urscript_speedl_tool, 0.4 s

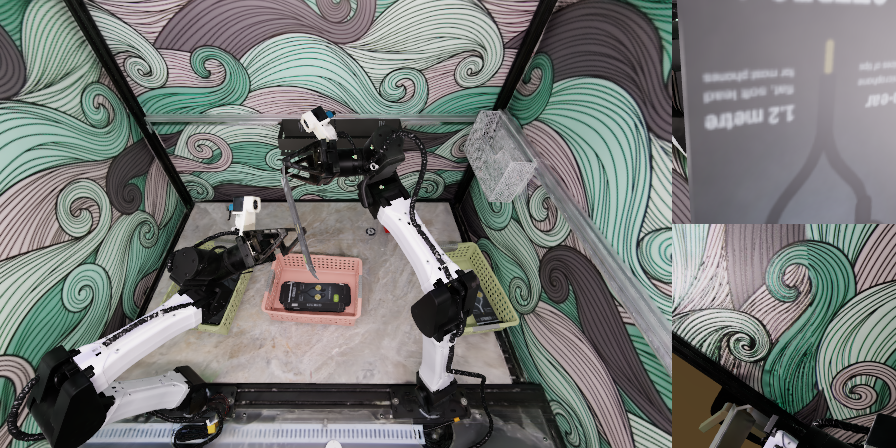R -95 346 443, -96 -12 -25, -25 80 55, 58. L -89 436 350, 89 -43 16, -24 -73 -64, 93. Camera 883, 0 76 65, 100 1 0

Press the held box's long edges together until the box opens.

speedl(in_tool([0.000, 0.000, 0.000, 0.00, 0.00, 0.00]), a=5) # right
rq_move(115) # right
speedl(in_tool([0.000, 0.001, -0.002, -0.01, -0.01, 0.00]), a=5) # left
rq_move(1) # left
